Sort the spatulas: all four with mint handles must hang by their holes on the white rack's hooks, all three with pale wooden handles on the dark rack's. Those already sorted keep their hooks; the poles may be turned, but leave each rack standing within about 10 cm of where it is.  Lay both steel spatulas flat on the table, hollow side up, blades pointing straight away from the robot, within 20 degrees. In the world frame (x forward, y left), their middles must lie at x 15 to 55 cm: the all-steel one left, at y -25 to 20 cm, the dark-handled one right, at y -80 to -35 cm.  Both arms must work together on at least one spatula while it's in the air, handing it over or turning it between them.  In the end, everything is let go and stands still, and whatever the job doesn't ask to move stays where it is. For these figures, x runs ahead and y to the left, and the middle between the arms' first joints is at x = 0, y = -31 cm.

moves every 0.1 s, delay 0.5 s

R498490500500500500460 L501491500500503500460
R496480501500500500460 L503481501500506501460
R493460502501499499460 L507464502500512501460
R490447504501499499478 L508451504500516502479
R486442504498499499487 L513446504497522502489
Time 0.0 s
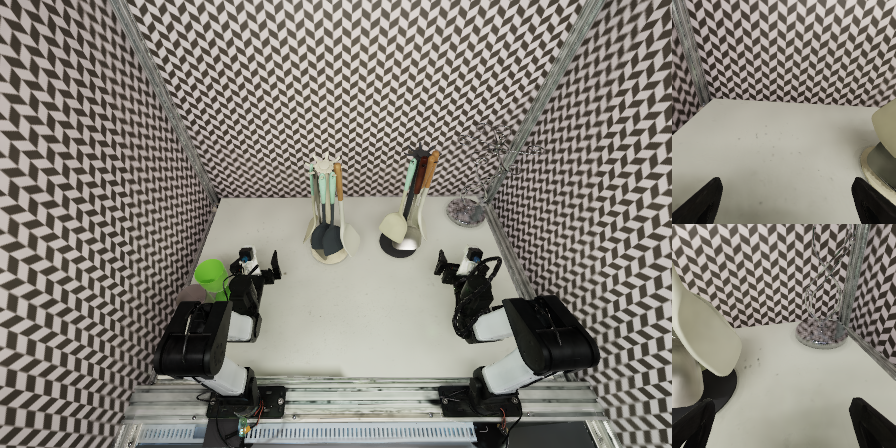C551 R593689376514510598599504485093 L438686375498511599600494503093

R484446504494500498500 L518449503494526503500
R476453504490500497500 L525457502490529503500
R471459505489501497500 L530462501489530503500
R463465506489501496500 L536467500489531503500
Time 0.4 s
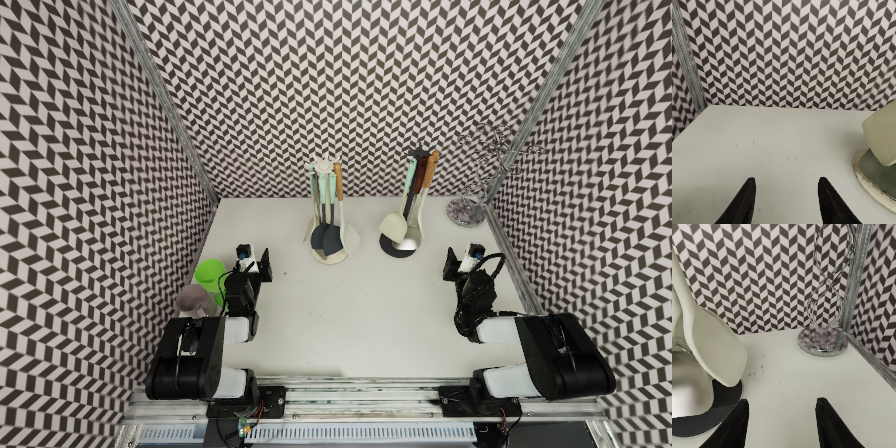C551 R591676376513505599599505487034 L438675376504507600600494496034

R460467506491502496500 L538468499491531503500
R457468507492503496500 L540470500492531503500
R456468508493504496500 L541473502493530502500
R461470507495505496500 L542474502493529502500
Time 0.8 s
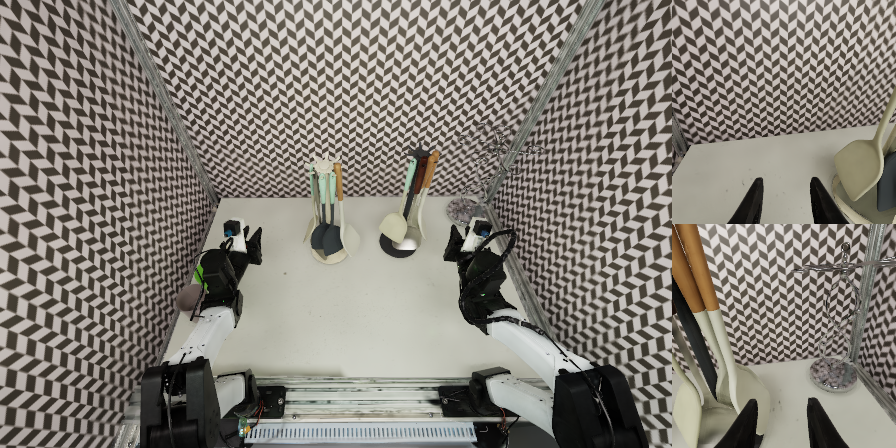C551 R580651379508504600600505492032 L442652379529508595596498471033

R466471506496505497500 L543472501494529502500
R480480504497505498500 L538476498495525502500
R489487502498505499500 L530483496496520502500
R496493501498505499500 L522492494496515501500
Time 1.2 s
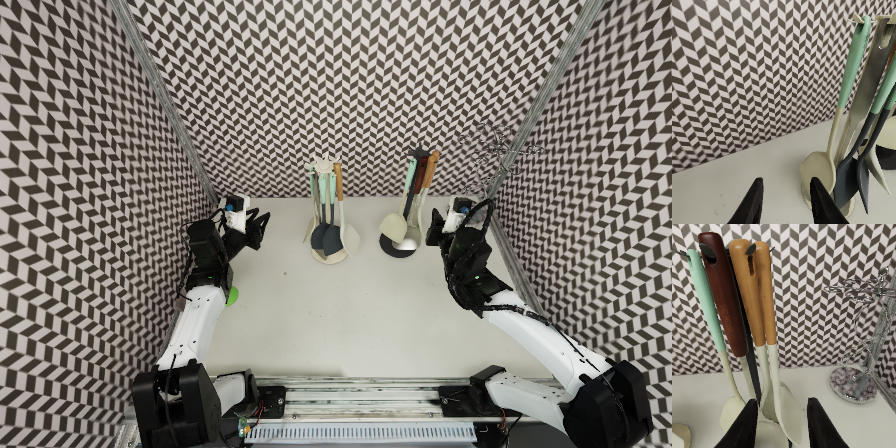C551 R564640381505508600600502495032 L451641381551512585586499449033

R496493501499504500500 L518495495497512501500
R496492501 L515494496498510500500
R498492500 L513492496499509500500
R499493500 L512490497500509500500
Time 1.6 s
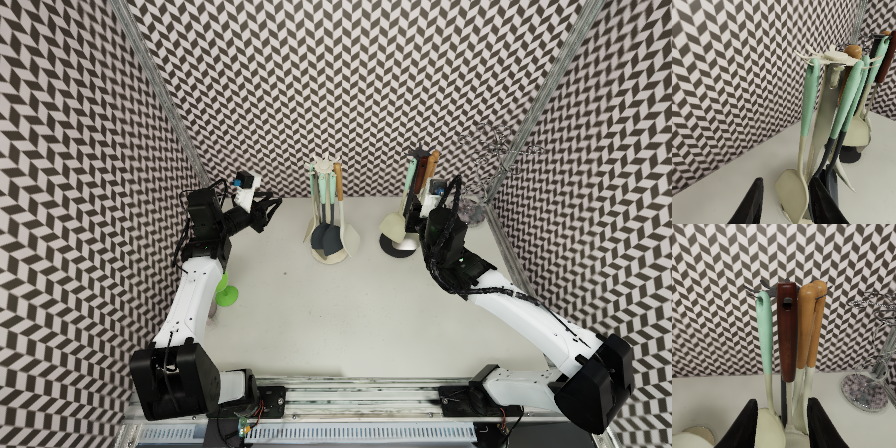C551 R554632383506510599600499494032 L461631383568516571572499431033

R500493500 L512489497500509500500
R499493500 L512490497500508501500
R499492500 L511493496500507500500
R499492500 L509495496500505500500
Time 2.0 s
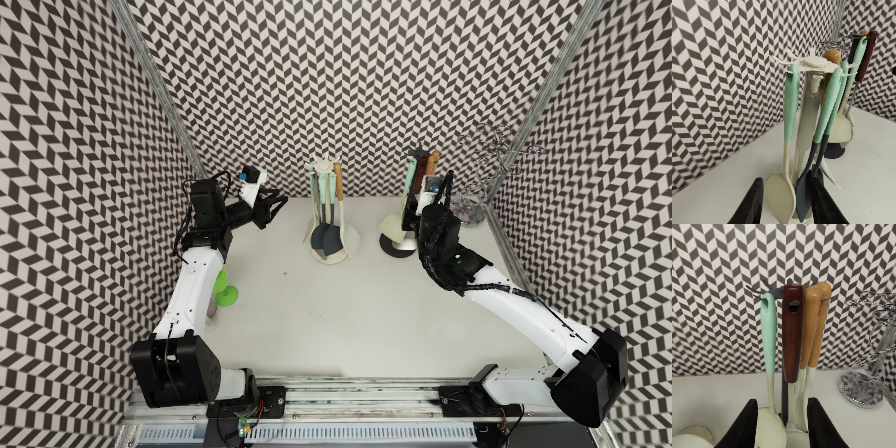C551 R553632383508512599600498492032 L464630383574518565566497425033

R499494500 L507497496500504500500
R500497500 L506497497501504500500
L505496497501504500500
L505496497501504500500
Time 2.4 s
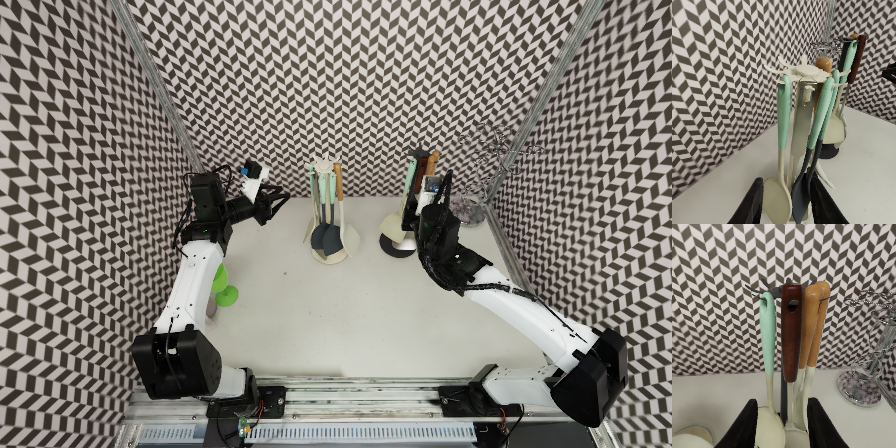C551 R553631383509512599600498492032 L466628383577519561563497422033

L504496498501503500500
L503497498
L502498499
hold
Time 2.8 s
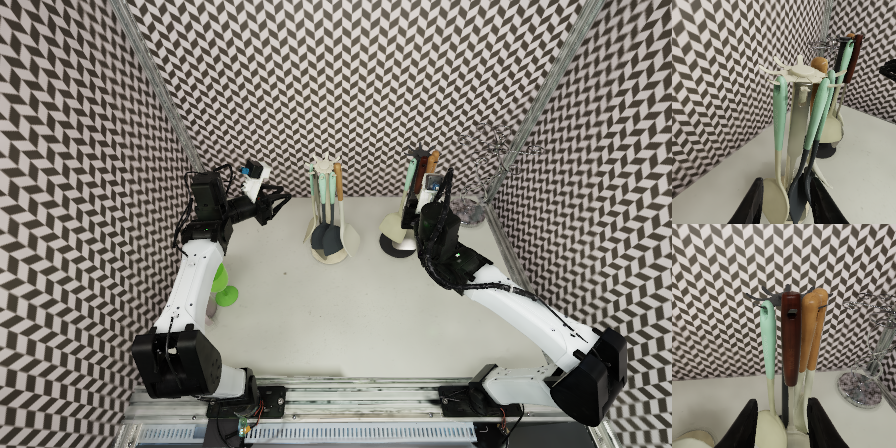C551 R553630383509511599600499491032 L466628383578519560562496421033

hold
hold
hold
hold
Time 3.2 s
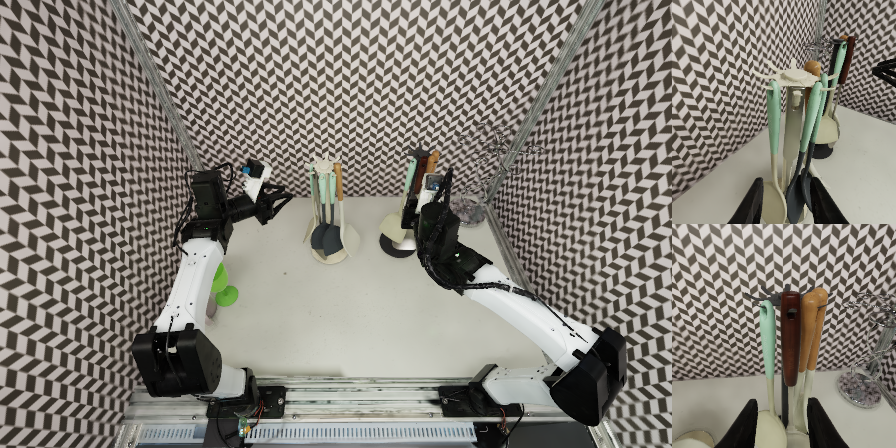C551 R553630383510511599600499491032 L467627382579518559560497420033

R503506509 L507506505
R506512519500499499500 L514512509
R509517528 L523520515
R510518532501497500500 L524527520
R505513522501496500500 L515523518499496500500
R501508518502496500500 L511518518500494500500
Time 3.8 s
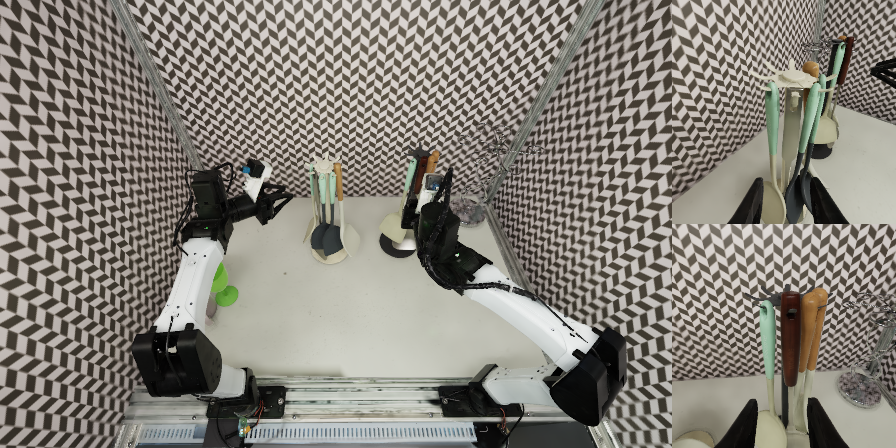C551 R553630383510511599600499491032 L468627382579518558559497420033

R500505516502496500500 L509512517501494500500
R501504513501497499500 L507509513501495499500
R502503515 L507510513500496499500
R501497516502498499500 L505509513500495499500
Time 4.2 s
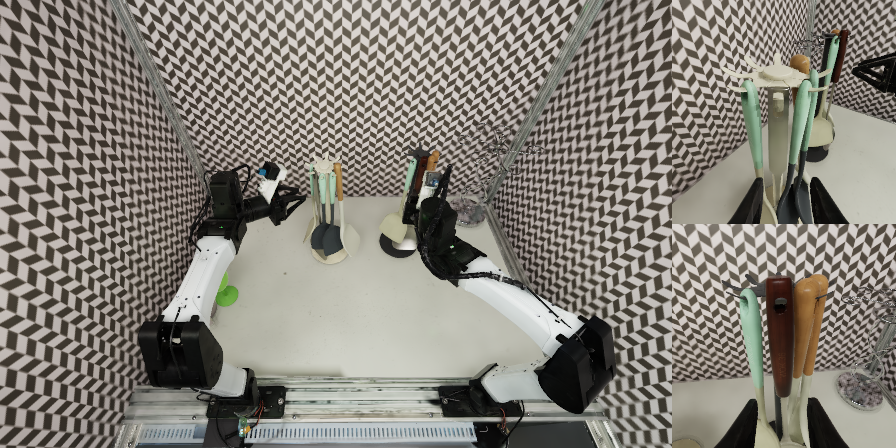C551 R556636392511513599599499489032 L478634385582519554556496417033

R501495514503498500500 L504507511500496500500
R502495514503499500500 L505505511500496500500
R502495512 L503503511500496500500
R503494513 L504500512501496499500
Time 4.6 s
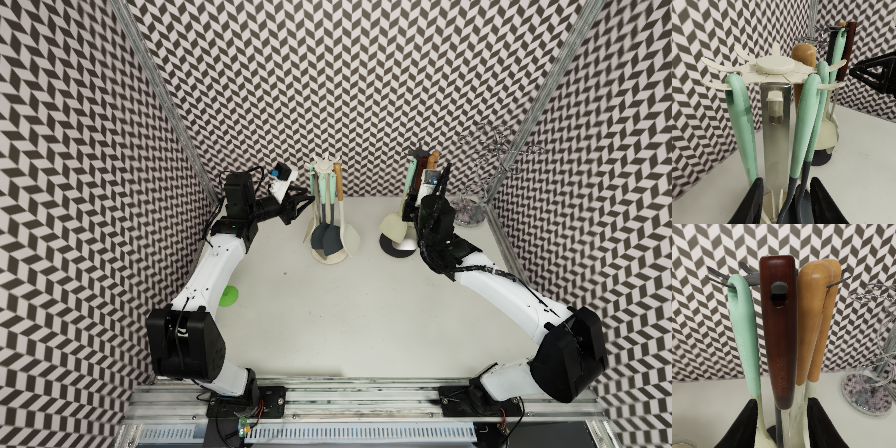C551 R556638395509514599600499491032 L481635388581519556557498418033

R503495510 L502496510501496499500
R503496507 L502495510502496499500
R502496504 L503494510502496499500
R502495503 L504495511502496499500
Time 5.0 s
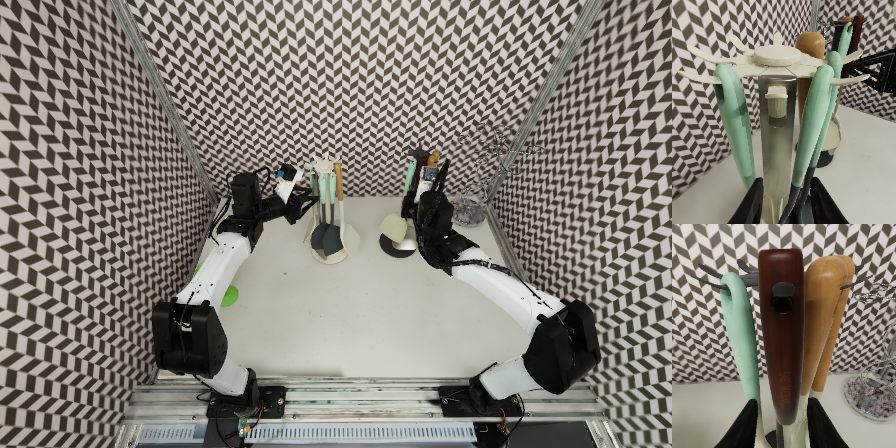C551 R556638399509513599600500491032 L484638390581520556557497418033

R502495503 L503496511502497499500
R502495503 L501496509502497499500
R502496503 L499496508502496499500
R501498502 L498496506501496499500
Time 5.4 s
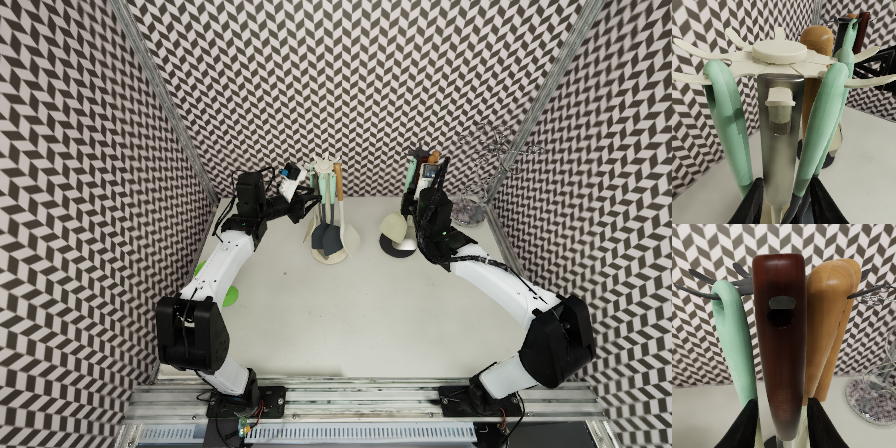C551 R556638401509513599600500491032 L486638392580520556558496418033

L497497506501496499500
L497496506502497499500
L498496506502497499500
L498496506502497500500
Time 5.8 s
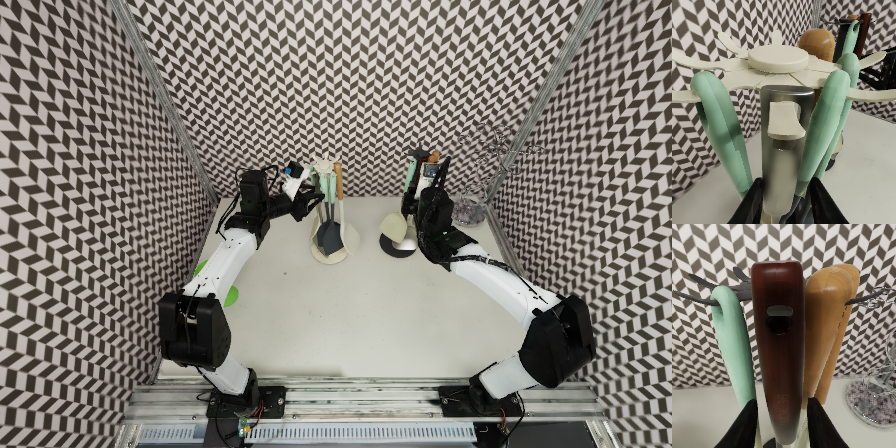C551 R557637401508512599600500492032 L487638393581520556558496418033

L497497505502497500500
L497497505502497500500
L497498504
L497498503
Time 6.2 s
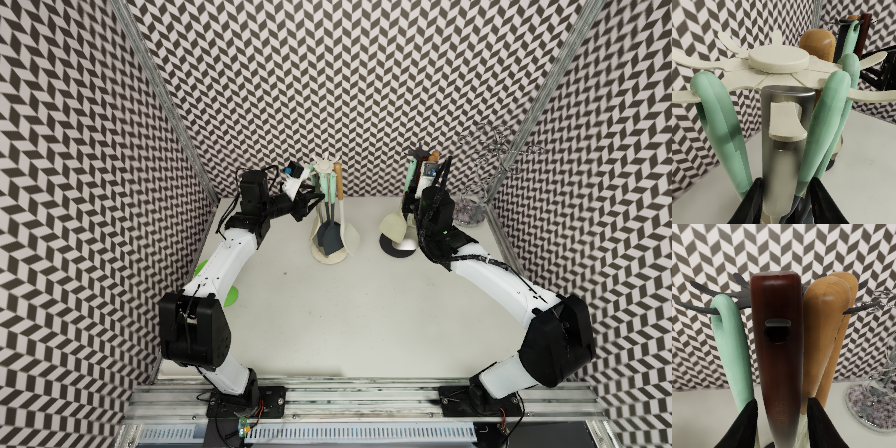C551 R557637402508511599600499492032 L487638393581520556558496418033

L498498502
L498498501
L499499501
hold
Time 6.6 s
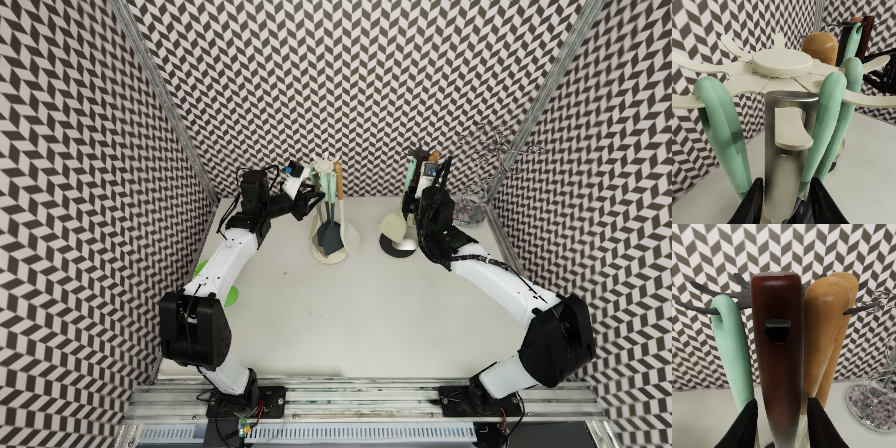C551 R557637402508511599600499492032 L487638394580519557559496419033

hold
hold
R500501500499500500468 L499499501500500500467
R499501500499500500468 L498499502500500500467
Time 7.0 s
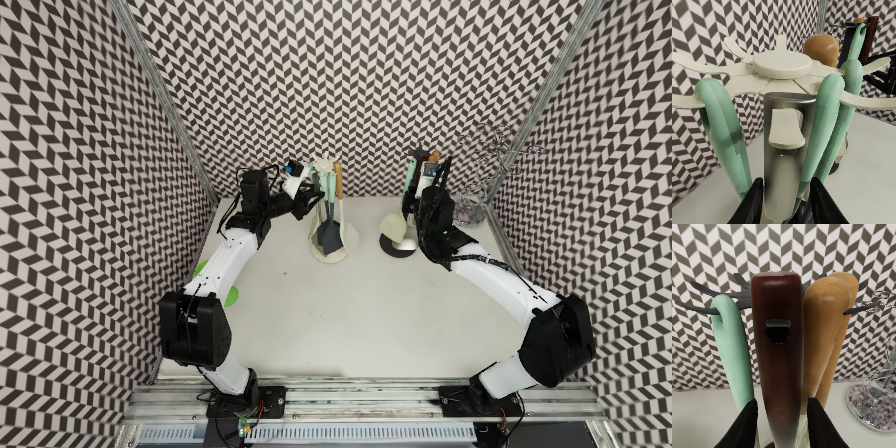C551 R557637402508511599600499492032 L487637394579519558560497420033

R499501500499500500479 L499500501499501500481
R499501500499500500479 L500501499499502500481
R499497497498500500479 L499496496499502500481
R499494494496500500490 L497491494
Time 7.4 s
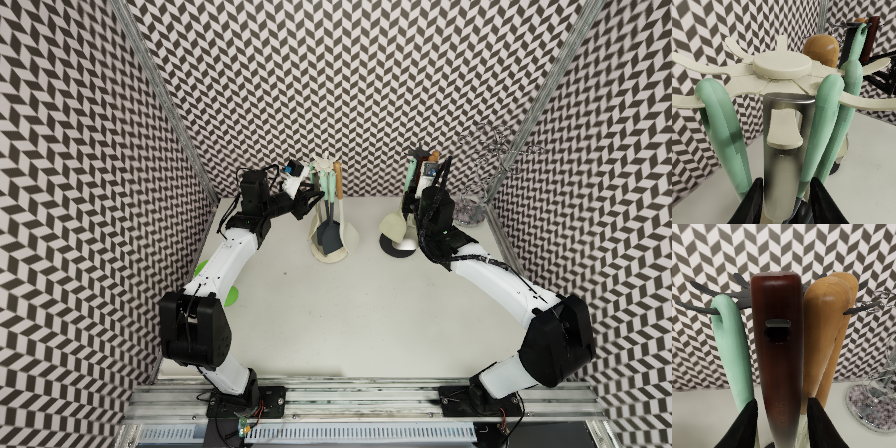C551 R557637402508511599600499492021 L487637395579518559560498420020

R499492490495500500490 L493488491498502501490
R499490486495500500490 L490486488498502501490
R499489481496500501490 L485487484498503502490
R498487475496499501490 L482487479498503502490
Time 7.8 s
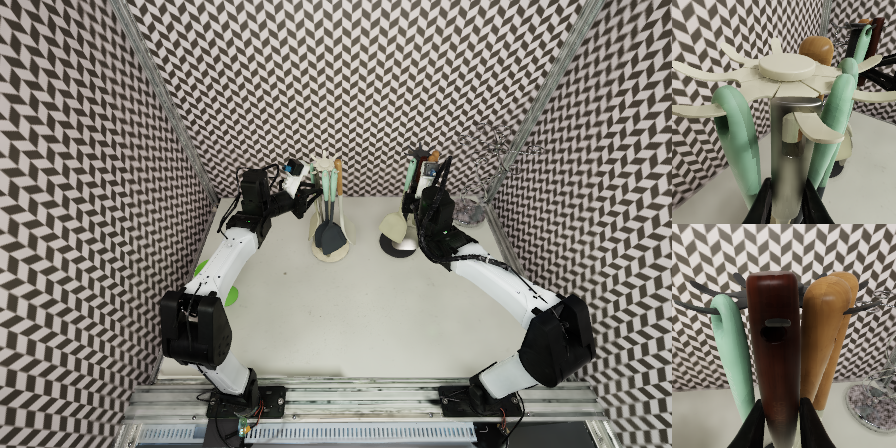C551 R557637402508511599600499492021 L486637395578518560561498421020

R497486469496499501490 L479485473498504502490
R497485467496500502490 L481482469499505502490
R498487471497500502490 L486487469498506502490
R499488474 L491489471498507502490
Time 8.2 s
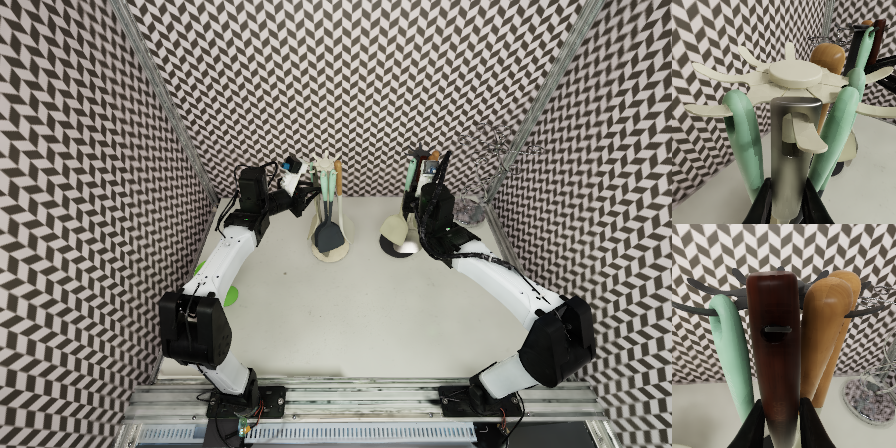C551 R557637400508518598600498492021 L483637396576521561563496422020

R500489476499501501490 L495489472499508501490
R500490478 L496488472500508501490
R501491479500501501490 L497486473500508501490
R504488482 L499485473501508500490
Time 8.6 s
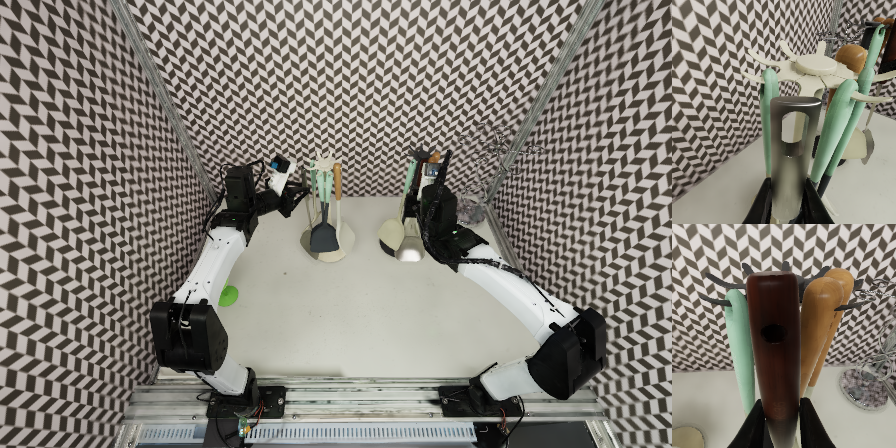C551 R556635394507522597600498493021 L476635393574524563565497424020

R505487482502502502490 L499485474500508500490
R505487482502502502490 L499486474500508500490
R504488483502502502490 L499486475500507499490
R505489486502503502490 L502486476501507499490
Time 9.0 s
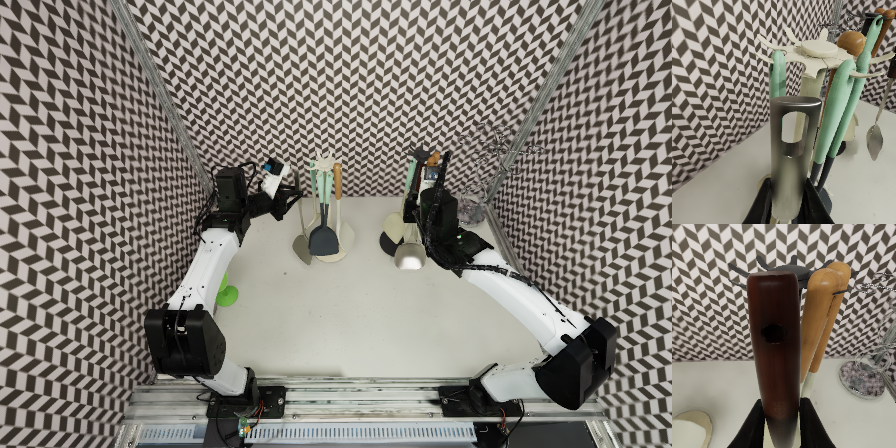C551 R554636389506526596600496495021 L472635390574527562565497424020

R505489489503503502490 L505486478502507499490
R505489491503503502490 L506487480502508499490
R505488492504502503490 L506489481501508498490
R505487492504502503490 L506489481501507498490
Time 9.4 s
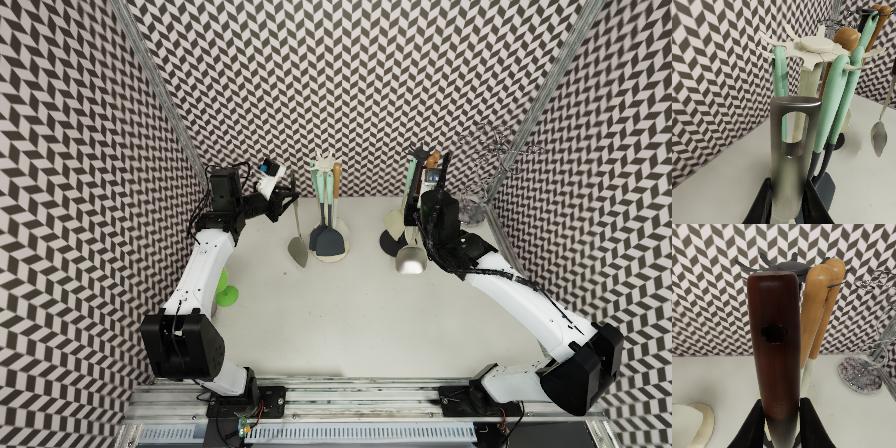C551 R554635386506527596600496495021 L470635389573529562565496424020

R504487493504502503490 L506489482501507498490
R504488493504502502490 L505489484501506498490
R502493496502501501490 L504492488501505499490
R501498499 L503497494500503499490
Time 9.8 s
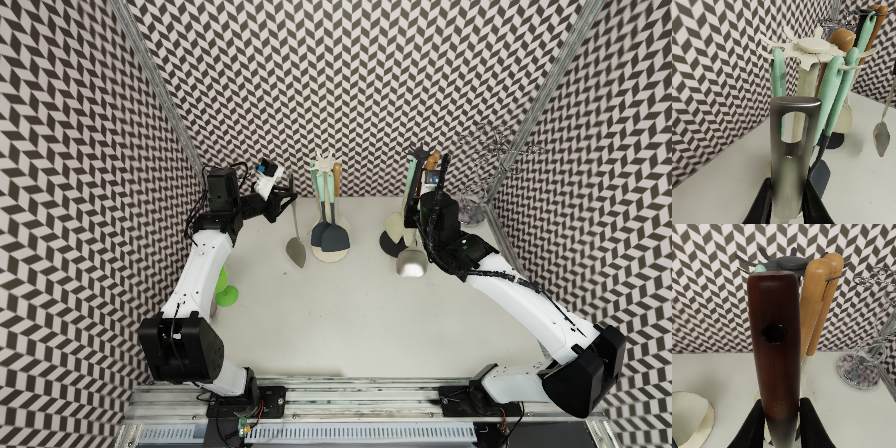C551 R554636385506528596600496494021 L470634388573529561565497424020

R500502501 L501500498
R499502501
R499502501
hold
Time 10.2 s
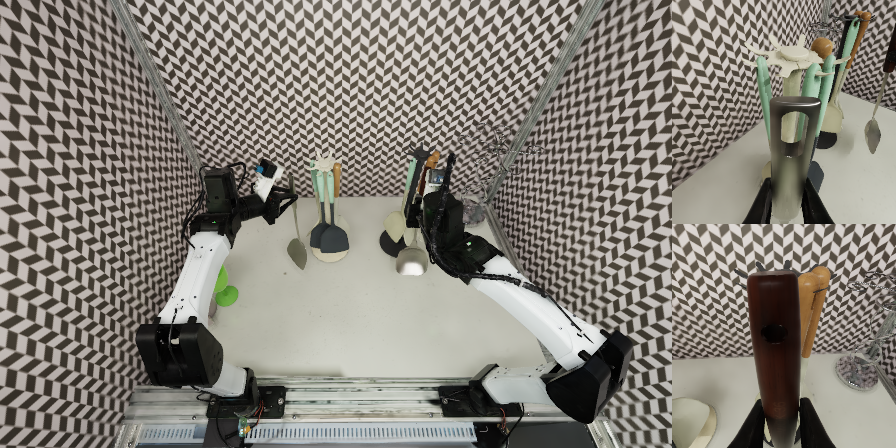C551 R556632383507525596600498493021 L471631384577527558561497421020

hold
hold
hold
hold
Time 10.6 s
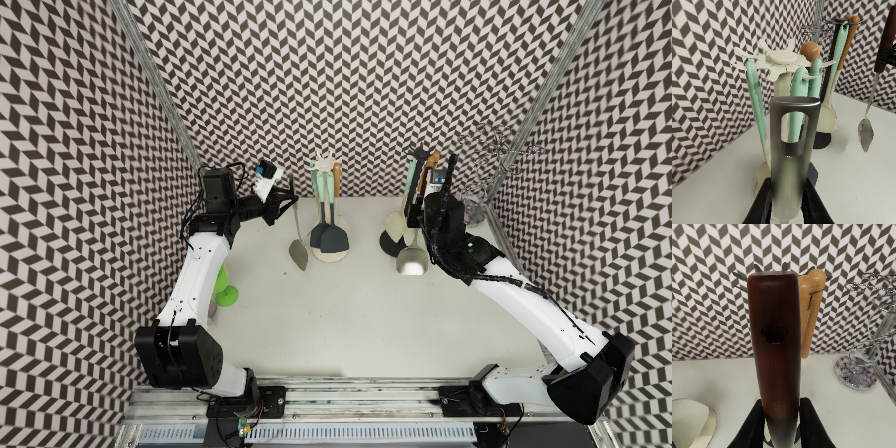C551 R556632383508525596600498493021 L471631383578527557560497420020

hold
R499503497500496497490 L502502496501502504490
R499505492499492494490 L505503491503505508490
R498508485498486490490 L508505483504509514490
R497504480499482487490 L511507477506512518490
R494504477499478485490 L513513471506514520490
R491507477499477483490 L516520467505516522490
R487512477498475481490 L515525464504517523490
R484517476497474480490 L514524463505517524490
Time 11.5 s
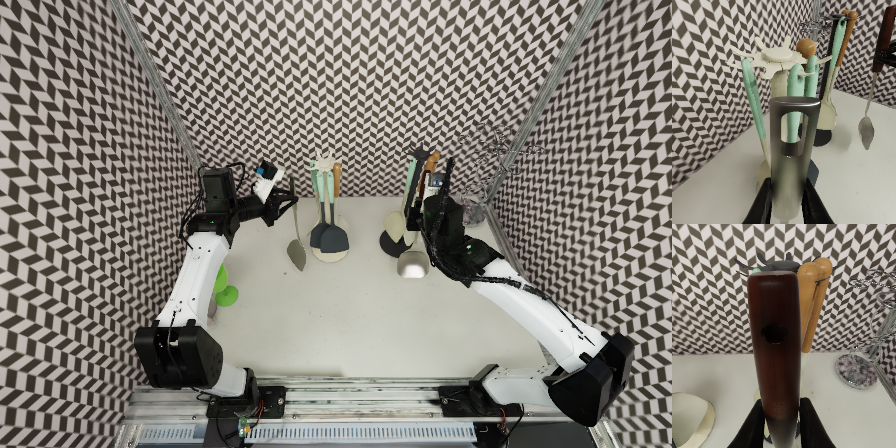C551 R555636381504528596600494498021 L471631381578530555557502418020

R483520475496474480490 L511526463506517524490
R482522473496474480490 L510528463506518524490
R481524472496474480490 L508530464506518524490
R480526471496473480490 L507532465505519524490
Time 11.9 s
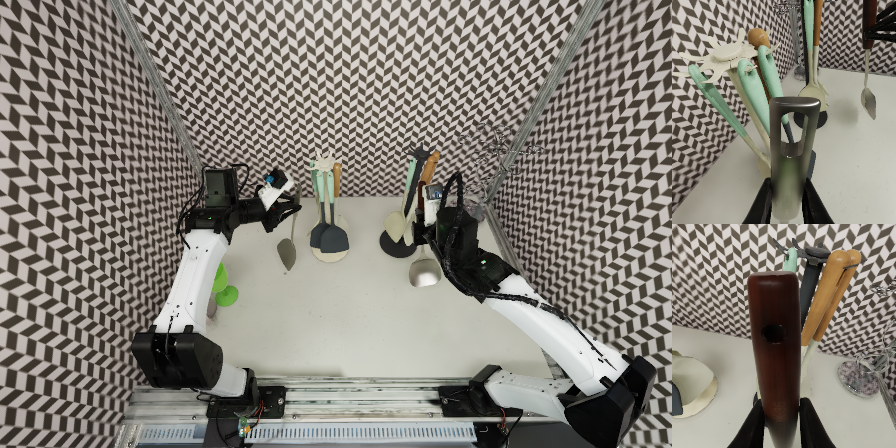C551 R553638374488529595597482517021 L475633373579541546543517411020

R479526469495473480490 L505534465505519524490
R477527467495472481490 L504536465504519525490
R478528466496472481490 L502540466503520525490
R479529465496472481490 L501544466502520525490
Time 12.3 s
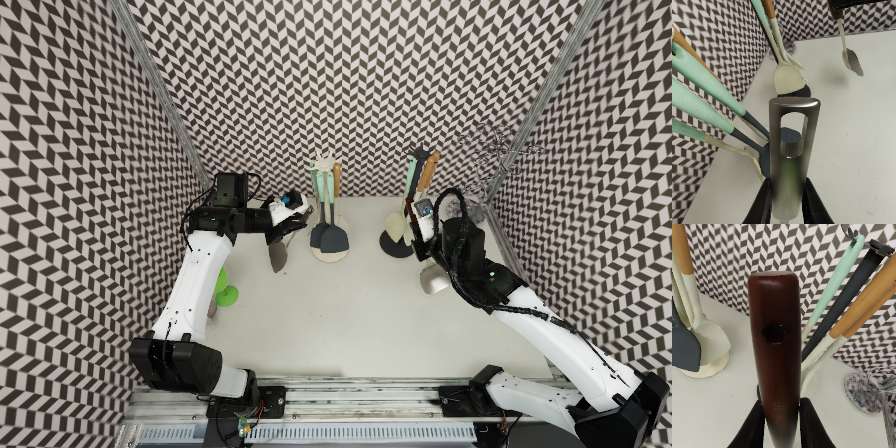C551 R549643367473534590586467539021 L479640363576554536523530407020

R480530465496472481490 L498547467500520525490
R481529464496471482490 L497548467500520525490
R483529463496471482490 L495546468501520525490
R484529462495471482490 L494546469501520525490
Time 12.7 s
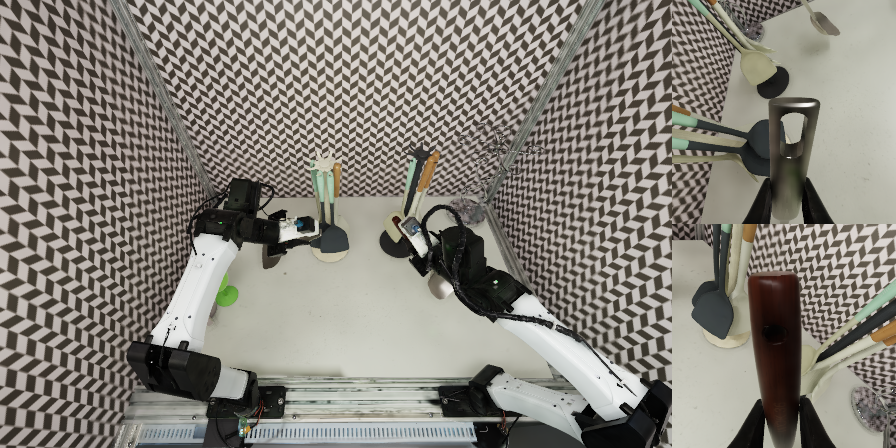C551 R543650360459543581569456558021 L482646354569567528498540408020

R485529461496471482490 L492545470501520525490
R487530461496471482490 L491545471501520525490
R489531461495471482490 L489546472501521525490
R491533461495472482490 L488545472501521525490
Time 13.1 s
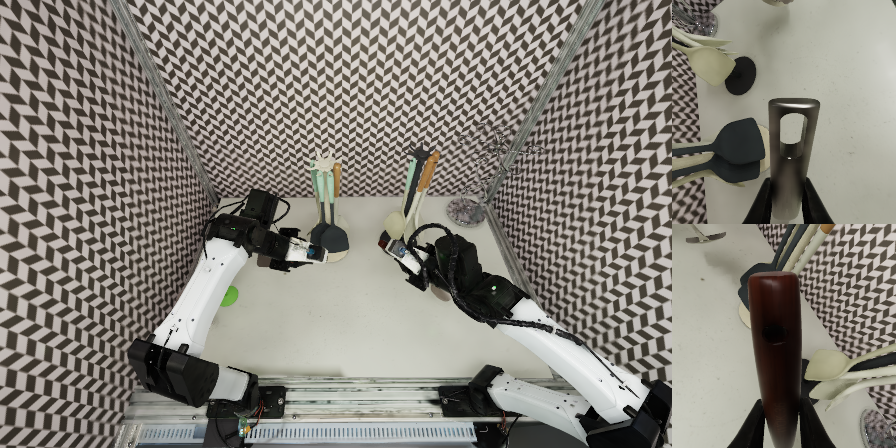C551 R536658350448554566542449575021 L483659345557581516469539413020

R492534462494472481490 L487545473501521525490
R494533462495471481490 L487544473502521525490
R497533463495471481490 L486543474502521525490
R498530464495471482490 L486542476503521524490
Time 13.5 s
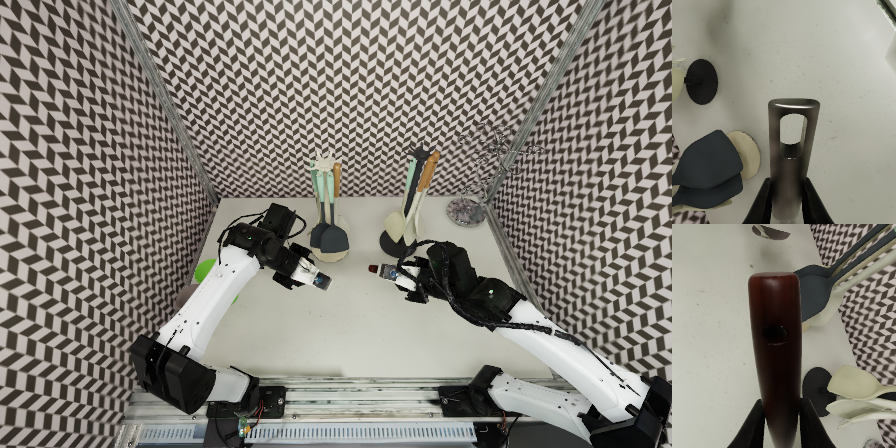C551 R532664341442563551514446583021 L483670337543590508445533423020

R500528465496471482490 L485541478504521524490
R501527466496472482490 L484541478504521524490
R503525468496472482490 L483539478504521524490
R505523470497472482490 L482539478504521524490
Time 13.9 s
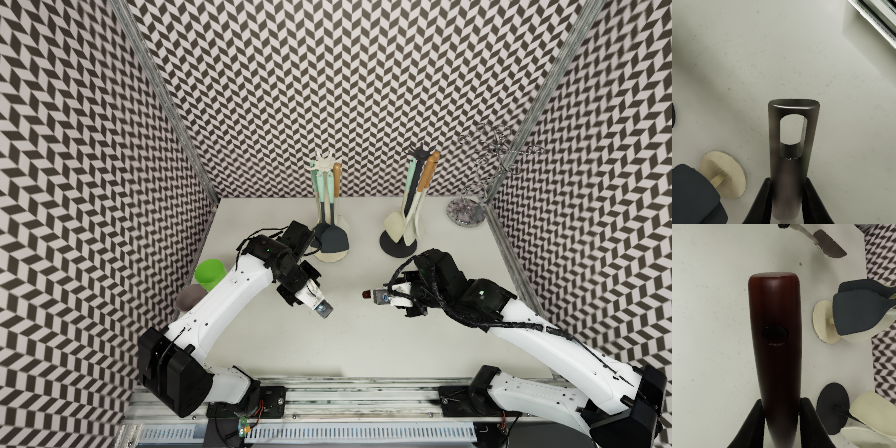C551 R529672333442573536489449585021 L482680330528596502427523435020

R506522473497472482490 L481538478504521524490
R508521475498472483490 L481538478504521525490
R510521479498472482490 L480537482505519523490
R512521481499473481490 L480537485506516522490
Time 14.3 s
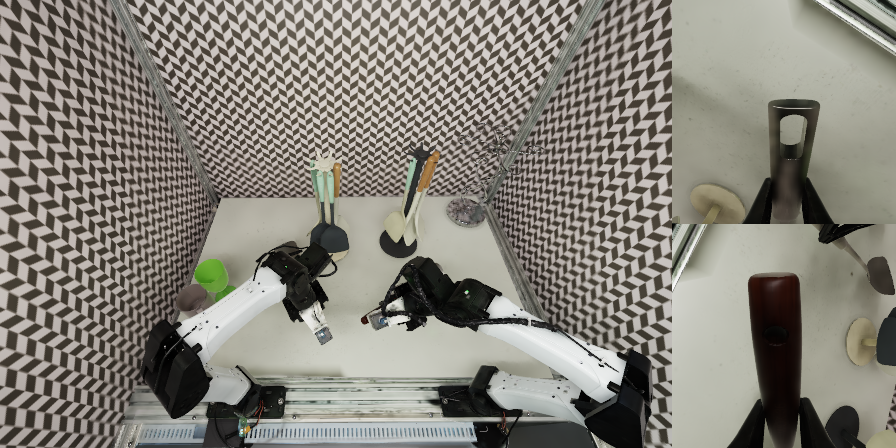C551 R528681325448583521460455580021 L482691323512599501412511454020

R513522486500473481490 L480539492509511519490
R516522489501473480490 L481540497512507516490
R519523494501474479490 L482538502513503513490
R520523497502474479490 L484534504514501512490
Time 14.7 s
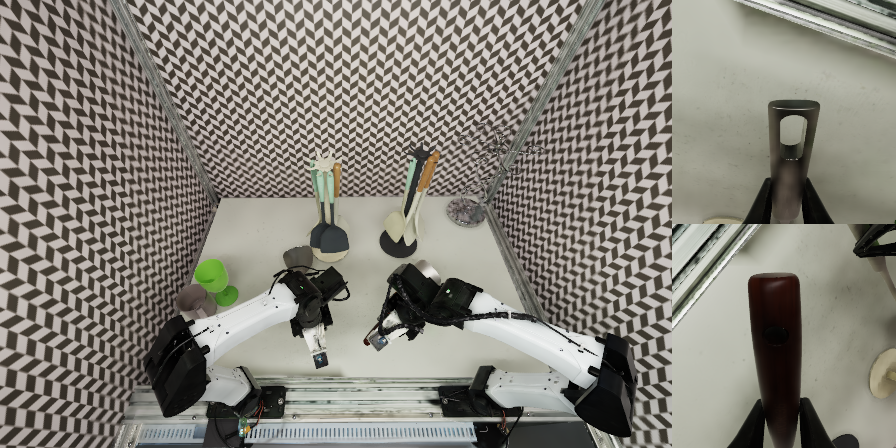C551 R528689318460591507433465566021 L481702315497600505403498476020

R521524500502474478490 L486522506511500510490
R523524503502474478490 L486514504507499509490
R523524504503477479490 L484509502504499509490
R522523505504480481490 L482508500503499510490
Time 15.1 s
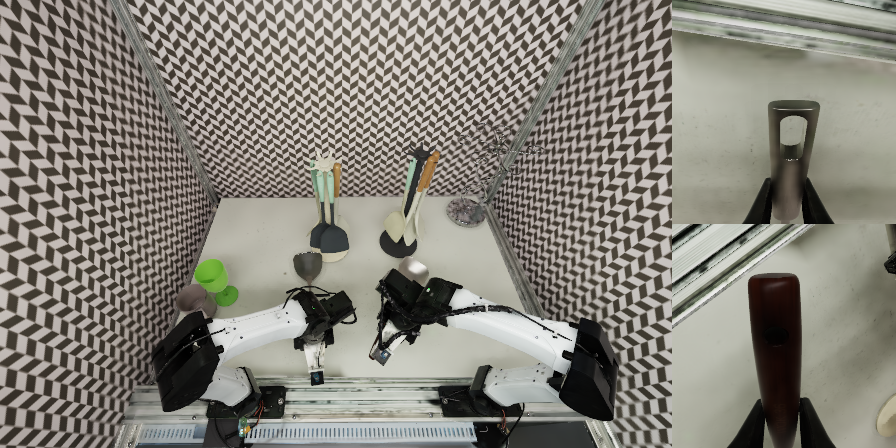C551 R529696316472596502417475550021 L479711313490599512401492485020

R519523503506485485490 L479508498503499511490
R517524499506490487490 L478508498502499512490
R517523496505494489490 L480506498502499511490
R515519497503496490490 L486503499501500508490
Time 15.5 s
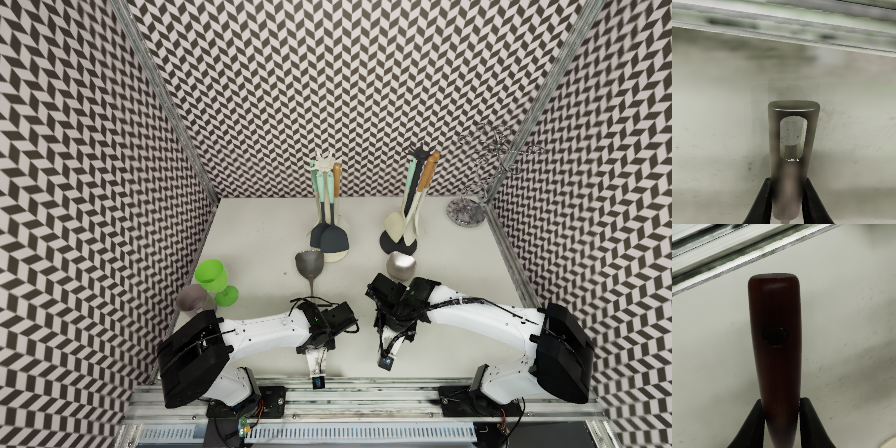C551 R532706319490599502404490528021 L481715315492598519401495485020

R513516498503497492490 L490501498500500505490
R513514498502498492490 L494500498500500503490
R514514496502498492490 L497500498
R514513495501499491490
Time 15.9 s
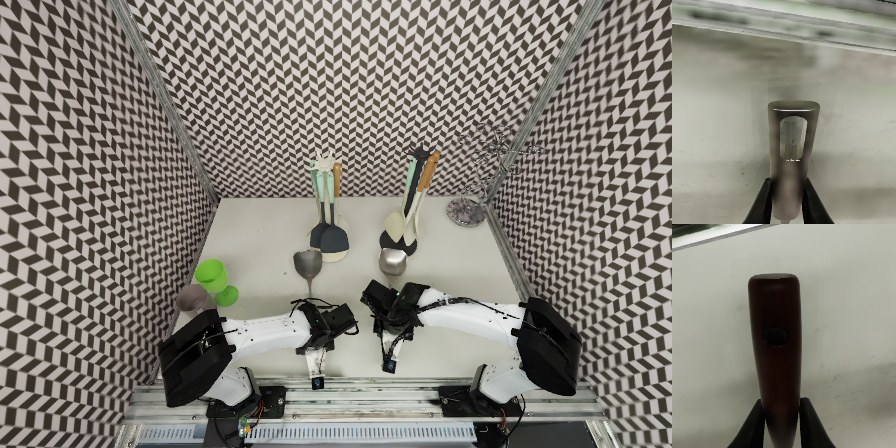C551 R534712320496599509402494518021 L478717315485597521402489483020

R514514495501499491490
R515512495500500492490
R516509495499500492490
R516506495499500492490
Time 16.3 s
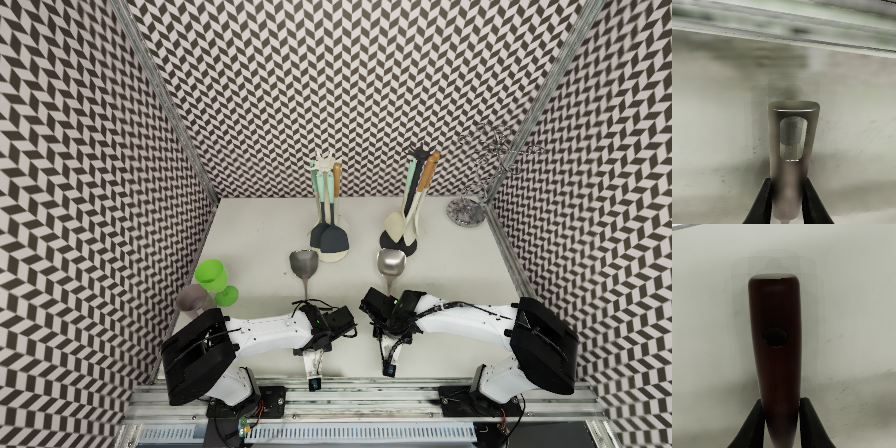C551 R533715321496599514402494516021 L476717314482596521403485483020

R515505495498500492490
R516505494498500492490
R516505493497500492490
R516505493497500492490
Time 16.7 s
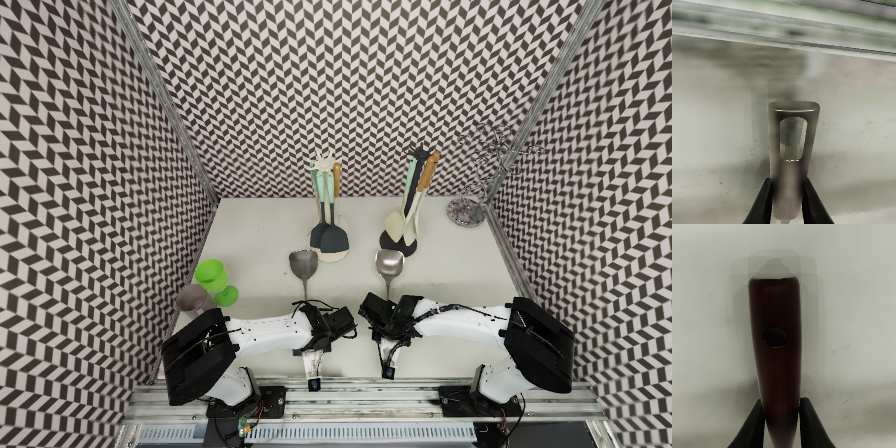C551 R533717321496599516401494516021 L476717314481596521403485483020

R513503494497500493490
R510502495498500495490
R508502496499500496490
R505501498
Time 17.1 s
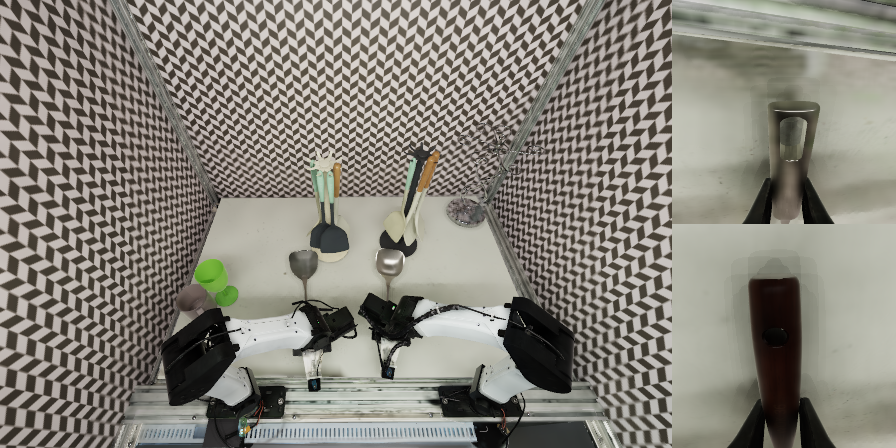C551 R533718321497598517401494516021 L476717314481596521403485483020

R503501499
R502501499
hold
hold
